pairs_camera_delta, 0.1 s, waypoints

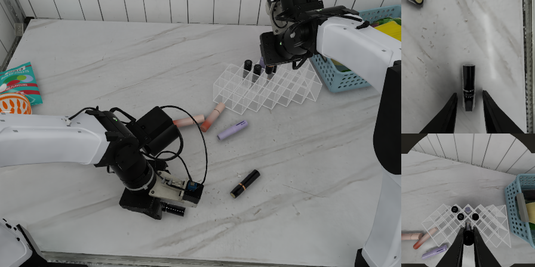R 166 -184 840, -13 -5 99, 98 -18 12, 19. L -86 146 760, 25 60 76, -26 80 -55, 43. Camera 728, -1 -57 -82

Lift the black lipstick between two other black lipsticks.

R: position x=+0 y=+11 z=+16 rotation rx=-0.2 ry=+0.0 rz=+0.0 grip=-7 | L: position x=+2 y=+3 z=+3 rotation rx=-0.8 ry=+0.2 rz=+0.4 grip=+1
